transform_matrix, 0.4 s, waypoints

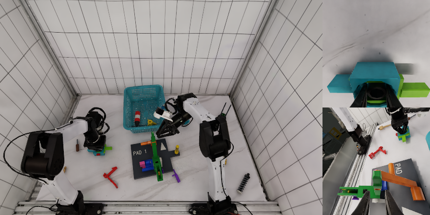R 301 -52 183, -43 79 -43, 84 19 -50, 22. L 301 282 33, -1 1 -100, 5 -100 -1, 25. Camera -123 -60 886, 65 0 -76, 0 -100 0
right matrix: 0.320 0.843 -0.432 0.301 0.580 0.187 0.793 -0.052 0.749 -0.504 -0.429 0.183; gripper: 0.022
left matrix: 0.999 0.046 -0.006 0.301 0.046 -0.999 0.008 0.282 -0.006 -0.008 -1.000 0.033; gripper: 0.025

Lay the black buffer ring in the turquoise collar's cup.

right matrix: 0.320 0.843 -0.432 0.301 0.579 0.187 0.793 -0.052 0.750 -0.504 -0.429 0.183
left matrix: 0.999 0.046 -0.006 0.300 0.046 -0.999 0.026 0.284 -0.005 -0.026 -1.000 0.031; gripper: 0.014
